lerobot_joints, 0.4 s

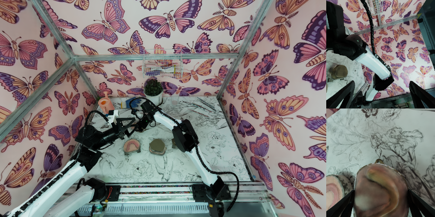R joints 40 143 122 -38 -29 -16, 404 138 53, 2 66 -75, 90 -34 -28, 89. L joints -21 52 34 22 39 -77, 253 93 323, 49 -87 6, -24 -7 97, 95. Camera -49 -48 798, 64 0 -77, -1 -100 -1
{"right_j1.pos": 40.3, "right_j2.pos": 143.5, "right_j3.pos": 122.4, "right_j4.pos": -38.4, "right_j5.pos": -29.2, "right_j6.pos": -16.2, "right_grip.pos": 93, "left_j1.pos": -21.0, "left_j2.pos": 51.8, "left_j3.pos": 33.7, "left_j4.pos": 21.7, "left_j5.pos": 38.9, "left_j6.pos": -77.1, "left_grip.pos": 100}

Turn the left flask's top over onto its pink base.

{"right_j1.pos": 39.3, "right_j2.pos": 138.9, "right_j3.pos": 119.6, "right_j4.pos": -33.7, "right_j5.pos": -33.6, "right_j6.pos": -11.6, "right_grip.pos": 63, "left_j1.pos": -21.0, "left_j2.pos": 51.8, "left_j3.pos": 33.7, "left_j4.pos": 21.7, "left_j5.pos": 38.9, "left_j6.pos": -77.1, "left_grip.pos": 100}
